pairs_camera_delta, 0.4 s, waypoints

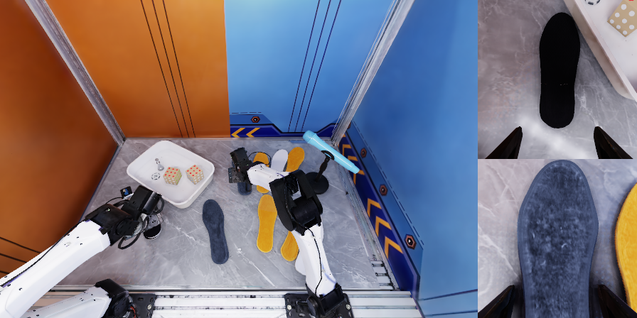R 15 74 957, -7 10 99, 99 -10 8, 81. L -326 211 704, -26 23 94, 86 -39 33, 76. Camera 788, -1 -65 -76

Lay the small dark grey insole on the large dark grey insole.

R: position x=+3 y=+9 z=+2 rotation rx=-1.4 ry=+0.8 rz=-0.6 grip=-42 | L: position x=+0 y=+0 z=+0 grip=+1
